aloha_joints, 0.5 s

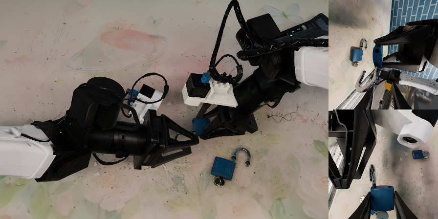R joints 24 93 62 -47 -42 -69, 245 -76 118, -13 67 -73, 99 14 -5, 37. L joints -47 86 32 29 34 -77, 195 -42 136, 10 -93 -35, 6 -35 93, 31. Camera -117 -12 716, 56 2 -83, 2 -100 -1
[-0.815, 1.495, 0.553, 0.512, 0.599, -1.344, 0.33, 0.414, 1.629, 1.082, -0.821, -0.731, -1.204, 0.40]

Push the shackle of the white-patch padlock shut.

[-0.728, 1.583, 0.591, 0.571, 0.671, -1.320, 0.34, 0.414, 1.629, 1.080, -0.818, -0.726, -1.205, 0.00]
